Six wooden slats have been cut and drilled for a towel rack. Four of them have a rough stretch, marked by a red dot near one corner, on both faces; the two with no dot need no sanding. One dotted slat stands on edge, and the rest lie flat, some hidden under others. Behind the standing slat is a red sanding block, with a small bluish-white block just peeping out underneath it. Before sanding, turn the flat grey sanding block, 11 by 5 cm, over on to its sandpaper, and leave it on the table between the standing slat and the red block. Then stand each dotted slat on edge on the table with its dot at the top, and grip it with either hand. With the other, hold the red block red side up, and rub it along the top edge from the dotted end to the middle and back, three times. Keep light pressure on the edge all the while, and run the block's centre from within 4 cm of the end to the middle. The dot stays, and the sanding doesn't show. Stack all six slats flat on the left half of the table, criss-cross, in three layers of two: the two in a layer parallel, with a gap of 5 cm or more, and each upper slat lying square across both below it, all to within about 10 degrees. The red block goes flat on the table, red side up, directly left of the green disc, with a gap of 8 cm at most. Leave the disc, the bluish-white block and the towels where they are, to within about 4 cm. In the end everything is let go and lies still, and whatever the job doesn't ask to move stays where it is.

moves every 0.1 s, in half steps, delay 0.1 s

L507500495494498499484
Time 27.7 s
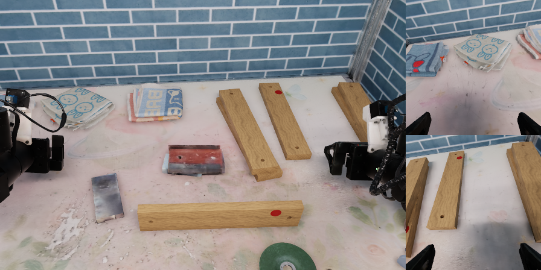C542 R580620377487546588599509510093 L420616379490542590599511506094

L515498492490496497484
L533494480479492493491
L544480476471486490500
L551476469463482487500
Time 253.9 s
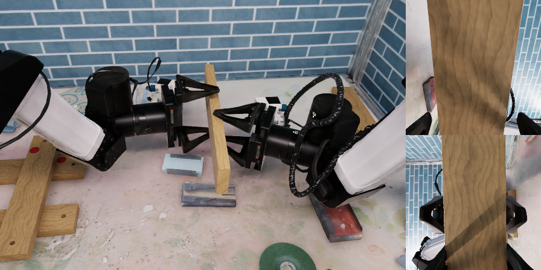C542 R509595366407501537501600500058 L512595377597501522501400503084

L500500500500500500460
L498496500502500500460
L498496498502500500460
L500496498502500500460
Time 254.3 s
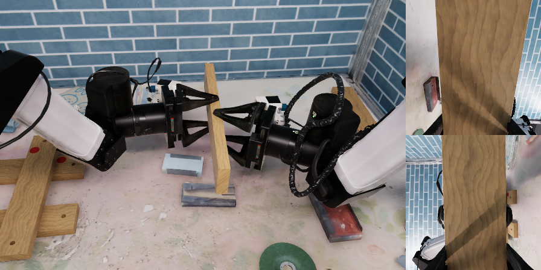C542 R509595366407500537501600501058 L512596377597502522501400504059

R500504500498500500530 L500496498
R500502500498500500530
R500504500498500500526
R500514498492500497500 L500488498
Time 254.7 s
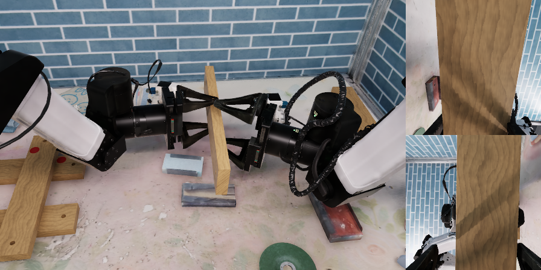C542 R509593366407498537499600504086 L512597377597504522503400506059

R500518498490500497500 L500484498506500497490
R500518498490500497500 L500484498506500497490
R500518498490500497500 L498486500506500497490
R500516498490500497500 L498486498505500497490
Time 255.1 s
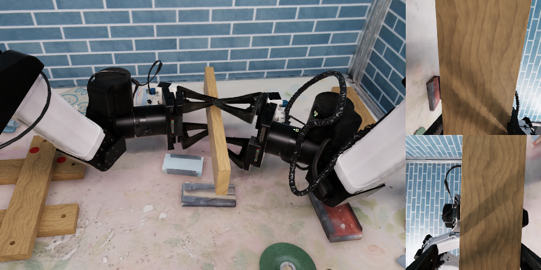C542 R509593366407498537500600504086 L512597377597504523503400506059

R513514494492500497500 L477484493506500497490
R526510489 L457482488508500499490
R553506483 L437484485511506506490
R578502479501500496500 L421476489517512508490
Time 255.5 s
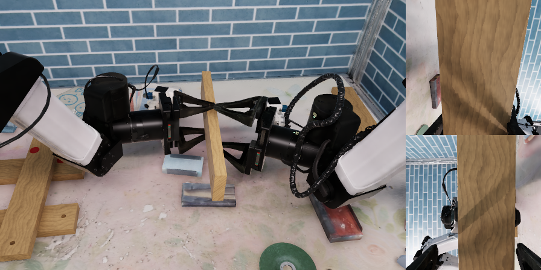C542 R510595365407501537501600500086 L509600376597505523504400506059

R567496483 L439466491519514507490
R563498495504496486500 L445478486520522515490
R563506509503494476500 L450496481519530525490
R548510507501492480500 L464500481513528522490
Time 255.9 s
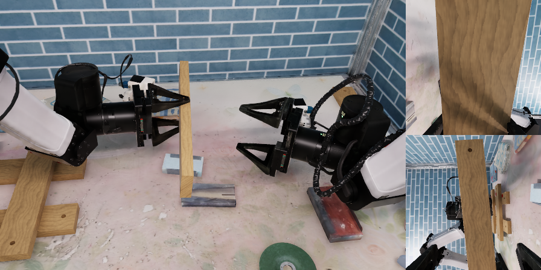C542 R522595365408506539506600500086 L497598377598510519511401495059

R555512524502494474500 L456494484517530523490
R555524526498492467500 L442494482519532525490
R546520521498492471500 L453492477513530522490
R557520522500496470500 L444492470513532522490
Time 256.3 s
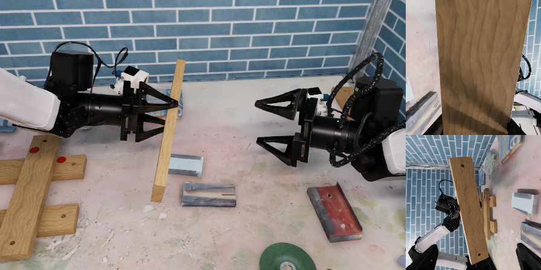C542 R530595371410516540518598502086 L491599379597520513522404483059

R560528518497494465500 L439494457513538524490
R547524513496494473500 L450492451506534517490
R556524520496494469500 L440498449505536519490
R560540520493496467500 L433512446501536522490
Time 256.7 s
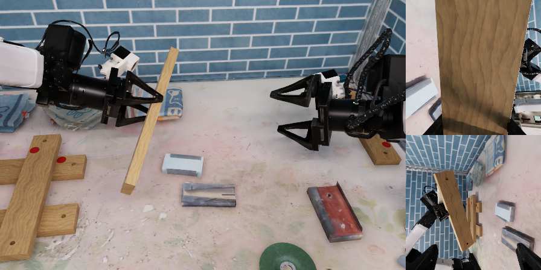C542 R538595377413528541533594506086 L483597381594533508533413465059

R552542517490496472500 L447520446492530517490
R561540523492500469500 L443516444493528519490
R565542523493498465500 L440506441497530522490
R556534522492500471500 L455494447492524513490
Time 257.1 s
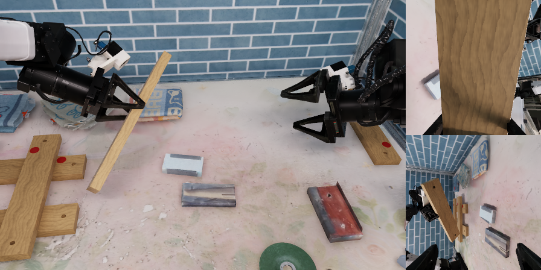C542 R546597382418541540547588506086 L474600381589546502541423451059

R563534525494500469500 L450490451494524513490
R567536526493500465500 L446494450494524517490
R557534522492500471500 L458494452488520512490
R565532527494500469500 L450494453490520515490
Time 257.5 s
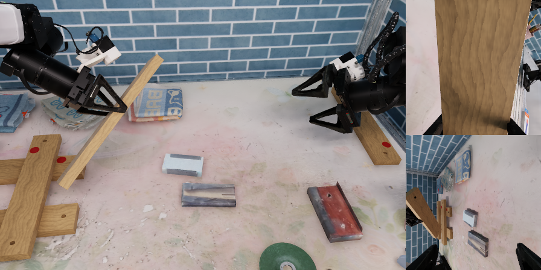C542 R555599388426553541560579507086 L465600380581559499545437436059

R569534526493500467500 L446494450492520517490
R557530522492502473500 L458492452488516510490
R565532525492502469500 L452492451490518513490
R569534526493502467500 L448490450494520517490
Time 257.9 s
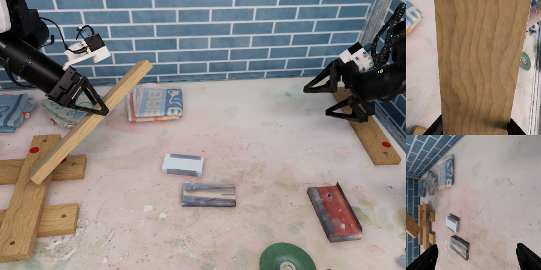C542 R564600394435563542572569508086 L456601381572569500547451426059

R561530525494502473500 L460488452490518511490
R569532528494502471500 L454488451492518513490
R573534528493502467500 L451488449494520517490
R561530525492502473500 L463486450490516513490
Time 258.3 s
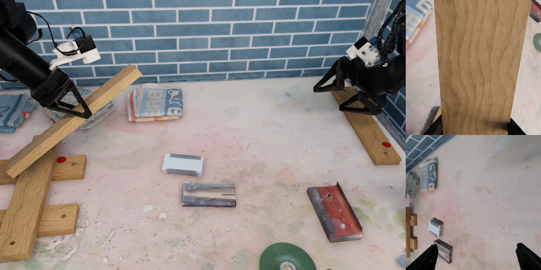C542 R572602400446572543582557508086 L447602381563578501545465418059

R567532528492502469500 L455488449492518515490
R575534527491504466500 L447488448496522518490
R563530523492504473500 L459486448492518513490
R571532524492504471500 L449492448494520517490
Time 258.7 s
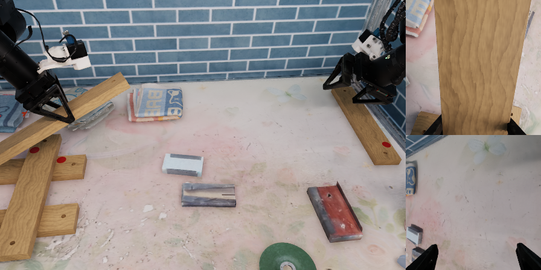C542 R580603407458579545590543509086 L439605381552585502541477412059

R577534527492504469500 L440498449495524520490
R565532525494504473500 L455494449494520515490
R571534526492504471500 L446502450495522520490
R575536525491504466500 L440510449497524522490
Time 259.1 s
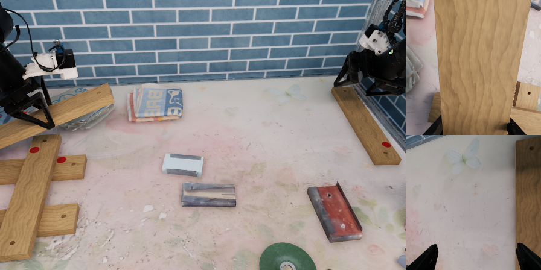C542 R590605413472584546596527508086 L428608382539592504534490407059

R565532525492504473500 L455506445494522517490
R571534524492504471500 L445506448495522520490
R574538520492504471500 L442504452499524522490
R568536520492504473500 L452500451498522518490
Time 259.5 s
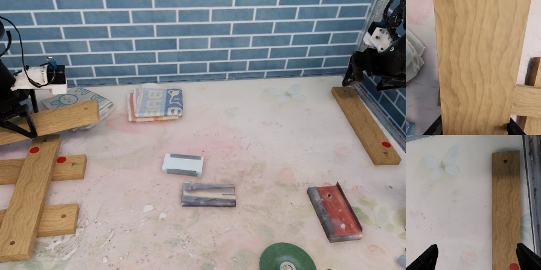C542 R597606419484587547599514508086 L419613381528596505526498403059

R557544512491504479500 L462506452496518516490
R544550504490504484500 L474508456493514509490
R536552503491504489500 L482512455491512507490
R534548505493504491500 L486508456489510505490
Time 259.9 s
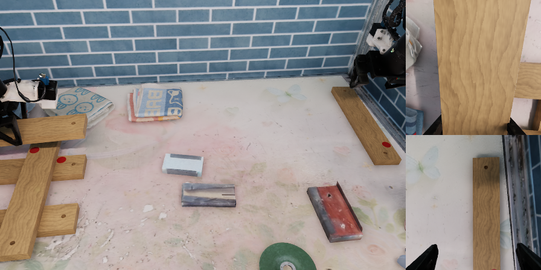C542 R604609422495589546600502507086 L412618381518598509516506402059

R531544506495504493500 L488504456490508503490
R527542506497504495500 L494498455488504500490
R523540505 L500498456488502498490
R520540505 L504496454486500496490
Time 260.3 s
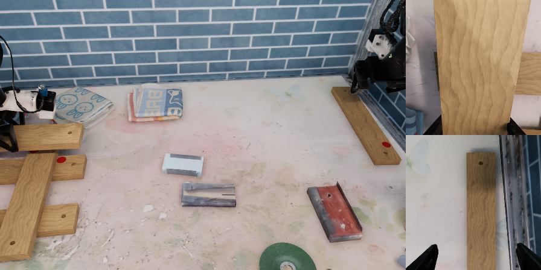C542 R606611422497589545600499507086 L409621381515598510513508401059

R518546501 L506496454487500494490
R516548498 L506496454487500494490
R516542498 L507492452485500494490
R516534498 L509486453485500494490
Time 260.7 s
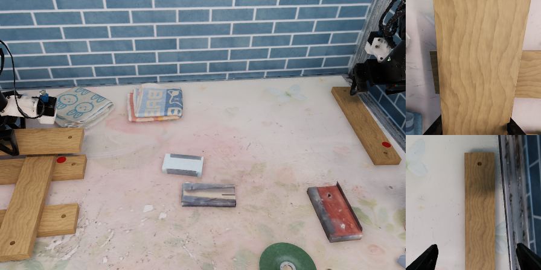C542 R606614423498589546600499507086 L409624381514598511512509401059

R516530498 L509482453485498494490
R516530498 L509482451483498494490
R515530496 L509480451483498494490
R515530496496504499500 L511480451483498494490
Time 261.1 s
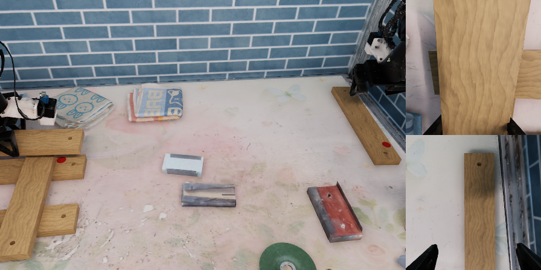C542 R606614423498589546600498507086 L408624381514598511512509401059

R513530496496504501500 L511482453483498494490
R508524497 L510488455483498494490
R504514499 L511496461483500494490
L511502467485500494490
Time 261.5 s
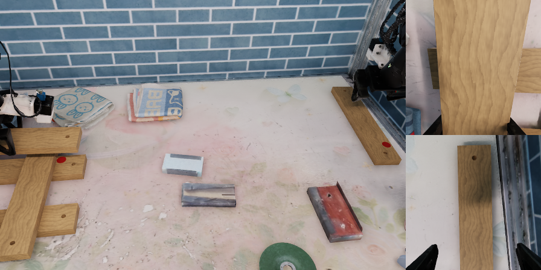C542 R608618422499590544600499506086 L409622378514599509513507401059

R498494502 L509502477489500494490
R498494502 L508502487493500495490
R498494500 L505502495
R498494500
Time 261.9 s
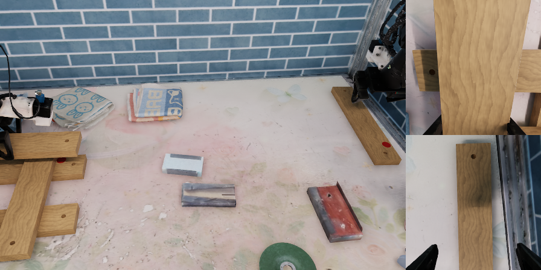C542 R608618423499590544600499506086 L409622375516599504513502401059

R496494499
R498494500 L499502504
R498494500 L499502504
R498494500 L499502504
R498494500 L499502504
R498494500 L499502504
R498496500 L499502504
R498494500 L499502504
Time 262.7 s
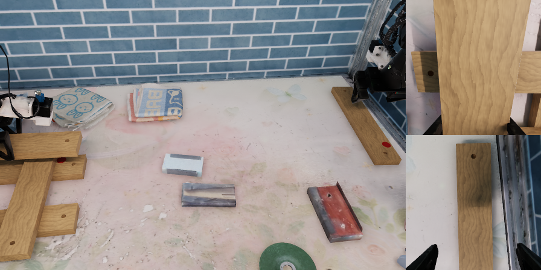C542 R608618423499590544600499506086 L410621375517599504513502401059

R498496500
R498494500 L500504500
R498494500 L500506500
R500494500 L500506500
R500494500 L500506500
R500506502 L498514498500496502490
R498518502 L498522498498490502490
R499542504 L499538496498490502490
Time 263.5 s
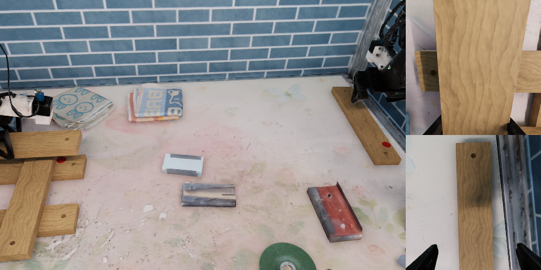C542 R608619422498590544600499505087 L410621376516599505513503401059

R501554506 L499548492494490501490
R503546510 L499548492494492501490
R504538515506500497500 L497546494494494501490
R504536517506498497500 L497540494496494501490
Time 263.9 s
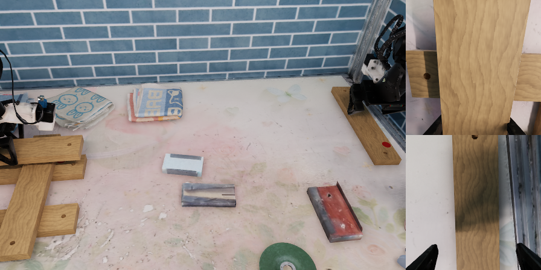C542 R608627421498591542600500505087 L410626375517599504516502401059

R504532515 L499536492
R505534511 L499530492
R503536508 L497526492
R503536506 L497522492
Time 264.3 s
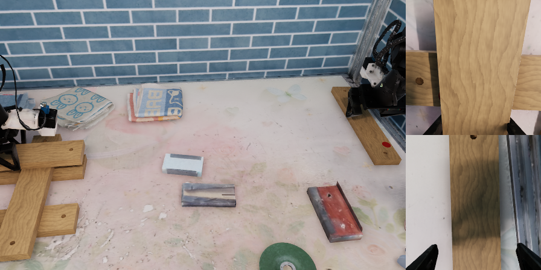C542 R608630422499589545600499505087 L410630376516599504517502401059

R501534506 L497520490
R501536504 L499520490
R502536500 L499516490496500501526
R502534500 L499512492498500502526
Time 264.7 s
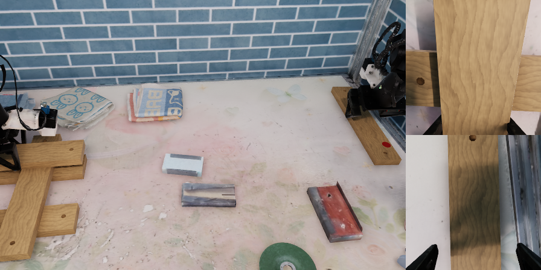C542 R608631423499589546600498505087 L410630376516599505517502402060

R502532500 L499508492498502502523
R500532500 L499504490498502502500
R500532500 L500504488
R500530498 L500504488
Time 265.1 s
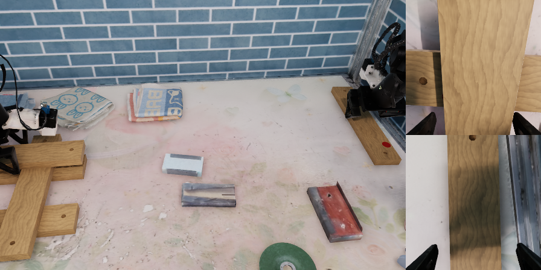C542 R608631423499589546600498505087 L409630376516599506517503402083

R500526498 L500504488
R500514498 L500504488
L500504488
R502496500 L499504490
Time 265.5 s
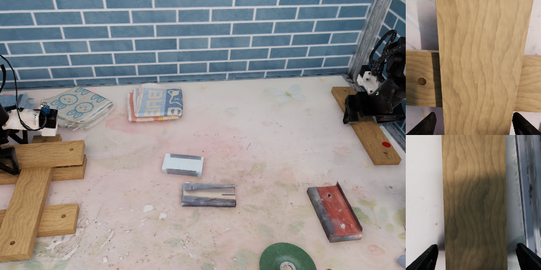C542 R608635423499590544600499505087 L409630376516599505517502402083

R502496500 L499502492
R502496500 L499502492
R500496500 L499502492
R500496500 L499502494
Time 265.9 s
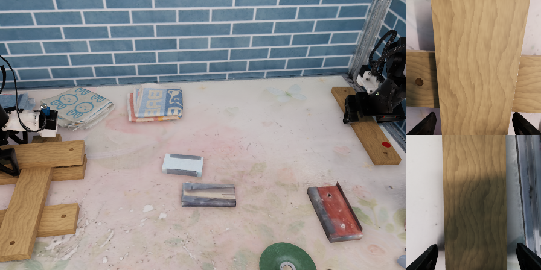C542 R608635423499590544600499506087 L409630376516599505517503401083

R500496500
R500496500
hold
hold
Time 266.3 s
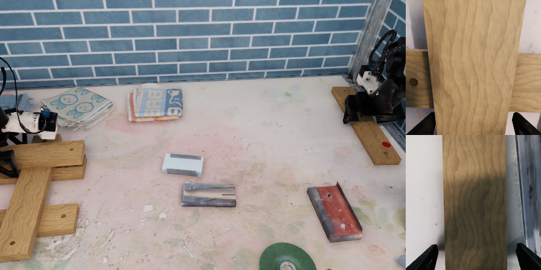C542 R608635423499590544600499506087 L409631375515599504516502401083

hold
hold
hold
L499498504
R502496500500502500460 L499488504
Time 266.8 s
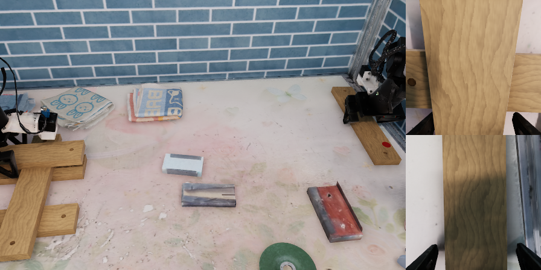C542 R608635423499590544600499506087 L409631374516599504516501401083

R502496500500502500460 L499476504
R502496500500502500460 L501450504
R502496500500502500460 L506426503502500498500
R502468502502500500460 L525416497497498492500
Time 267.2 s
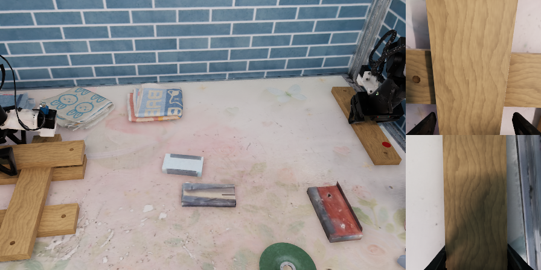C542 R608635423499590544600499506058 L409628375516599503516501401083

R501438504504500499460 L544412488494496485500
R487414490505494497490 L568422479487494478483
R473392480507488495490 L587430472482492471483
R459386464516478490490 L595436471478490467490
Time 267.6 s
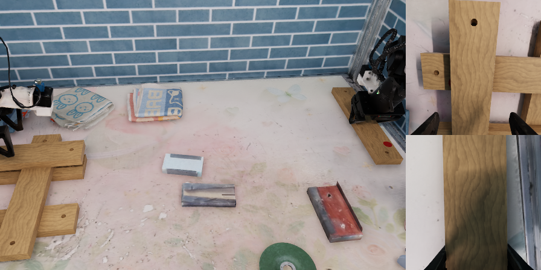C542 R608634420498591541600499506058 L415615374521598501518497402067

R443382458526468485490 L595438471478488467500
R449394477530470486490 L572454474482490471500
R446400496538466485490 L572464476482490471500
R447408505543462484490 L574466478484490471500
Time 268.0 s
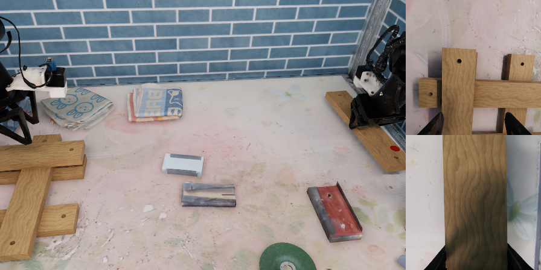C542 R601627408496592540598496517058 L425608372532595495519489403067

R448418499540464485490 L571468484485490474500
R438416493542462486490 L579470485490492470500
R434412497546458486490 L583472483492492469500
R439414504546462488490 L575474486494492471500
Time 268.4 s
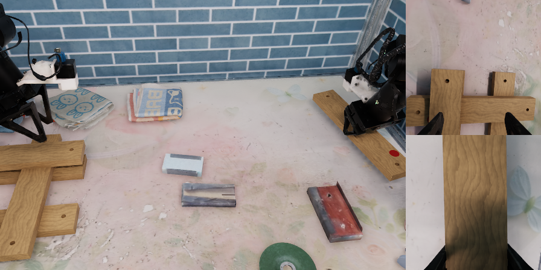C542 R594625400495589545594489532058 L434604369542590491520481404067

R435414501546460488490 L581472483494492469500
R433416501548458489490 L585470484495490467500
R437422499544462490490 L577472485496492469500
R432420497544458490490 L578472489498492469500
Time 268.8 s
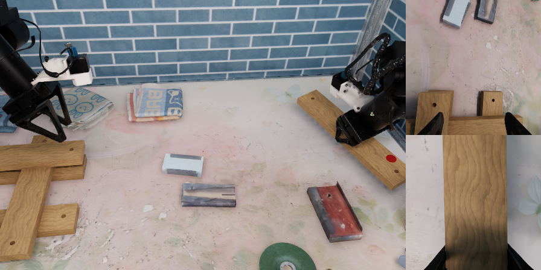C542 R585622392492585551587480546058 L444602366552584488520475405067

R430418496546458488490 L580470493498490467500
R436422497544460490490 L574474494498490469500
R430424492544460492490 L572474494494492471500
R428424492546458492490 L569474496490492472500
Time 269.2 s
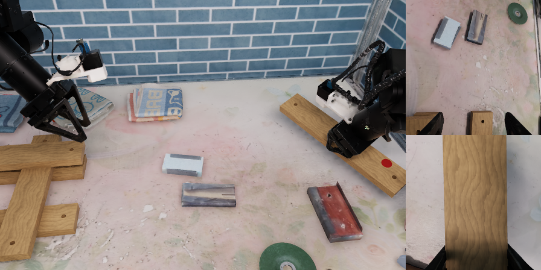C542 R576619384486581557575471560058 L455599363563577488519469407067

R434428495544462492490 L561476496489492474500
R429426490544458492490 L561476494485492474500
R425422489546458492490 L562478492482492473500
R430426492543462494490 L555482494481492475500
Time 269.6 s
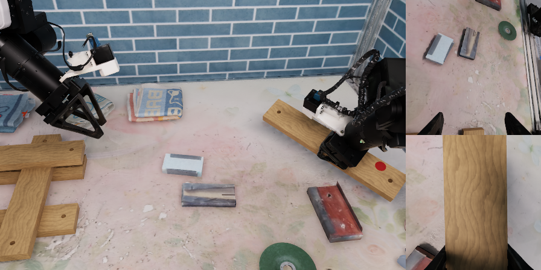C542 R569617378481578560563463568058 L462596362569571486518464409067

R427426486543460494490 L558484492479494475500
R425426486543458494490 L560486492475494474500
R431430488541462496490 L555490494475494476500
R428430484541460496490 L558492492473494476500
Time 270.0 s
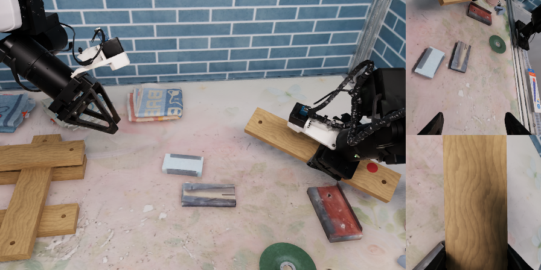C542 R560614370474574562548454574058 L469593361575563483516456412067

R424430479543460496490 L560492492471494476500
R430432482541464498490 L553492493473494478500
R428430480541462496490 L557494494473494478500
R430430482541464496490 L557496494473494478500
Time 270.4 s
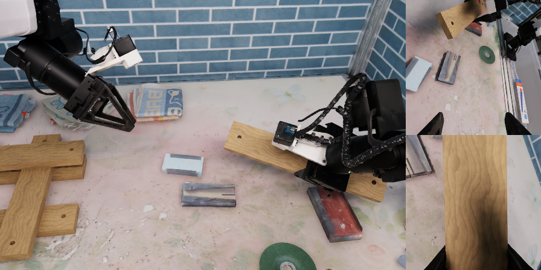C542 R550612361465570563529445578058 L477591359581555477514445417067

R434432483539466497490 L555498496477494479500
R440436483537470497490 L553508495480494483500
R451440491535476499490 L549514499484494486500
R456444494533480498490 L544514500488496488500
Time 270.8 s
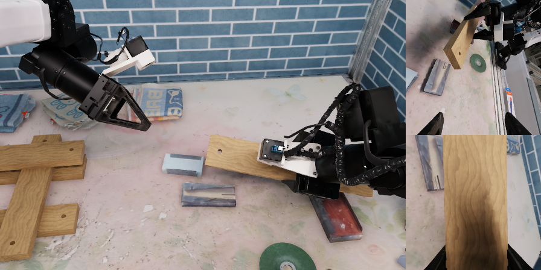C542 R542609356458566562515438577058 L483590357584548475512438422067

R462446499530482502490 L538508501493496489500
R465446501528486502490 L532504502495498489500
R471446506526488504490 L528502502497498490500
R471448506525490506490 L526498502499498490500
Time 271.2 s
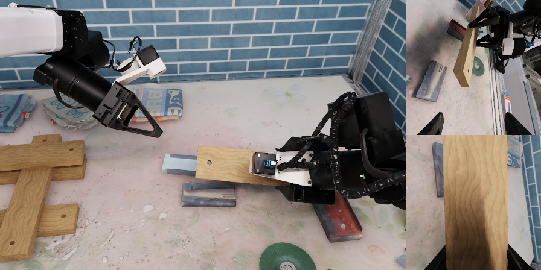C542 R538608352455565561506434574058 L488593356585546474512435425067

R473450506523490505490 L524500499499498490500
R473452506523490507490 L525498497499498492500
R473450506523490507490 L525494497501500490500
R475450509523492507490 L523488497503500490500
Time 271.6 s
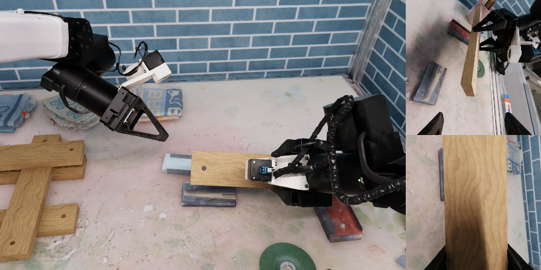C542 R536608350453564561502432573058 L490595356585546473512434426067

R478448511521494509490 L516484498503500490500
R482450516521496509490 L512484500503500490500
R483450518519498511490 L510484499503500490500
R483452518519496511490 L510484499501500490500
